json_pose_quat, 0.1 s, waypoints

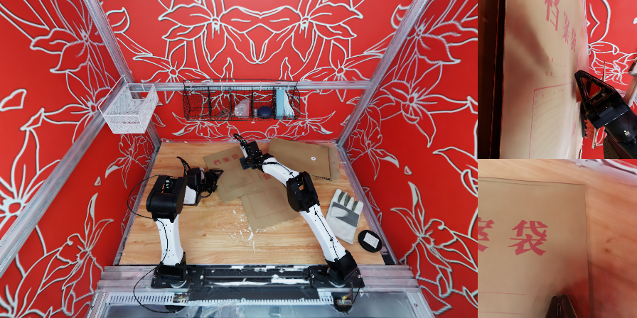R 583 34 21, 61 32 -72, 45 -89 0, 0. L 457 171 40, 70 -61 -37, 26 -27 93, 69. Camera -130 65 881, 65 0 -76, 0 -100 -1
{"right": {"position": [0.583, 0.034, 0.021], "rotation": [0.089, -0.903, -0.215, -0.362], "gripper": 0.000}, "left": {"position": [0.457, 0.171, 0.040], "rotation": [0.506, 0.760, 0.329, 0.239], "gripper": 0.069}}

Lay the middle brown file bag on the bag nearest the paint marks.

{"right": {"position": [0.578, 0.030, 0.006], "rotation": [0.079, -0.912, -0.212, -0.343]}, "left": {"position": [0.454, 0.167, 0.022], "rotation": [0.490, 0.764, 0.359, 0.217], "gripper": 0.070}}
